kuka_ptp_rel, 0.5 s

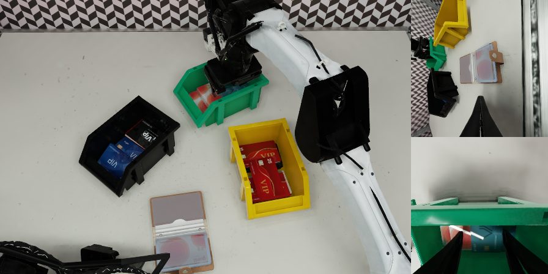R joints 25 153 150 -73 -1 -3, 500 -53 42, 20 12 -97, 49 -87 -1, 62. L joints -96 42 15 -29 -39 16, 89 112 63, 58 -49 -65, -76 -4 -65, 0. Camera -122 -3 715, 58 0 -81, 0 -100 0

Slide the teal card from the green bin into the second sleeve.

R: PTP_REL {A1 0.01, A2 -0.11, A3 -0.23, A4 0.15, A5 0.02, A6 0.01}
R: GRIP(63.4)
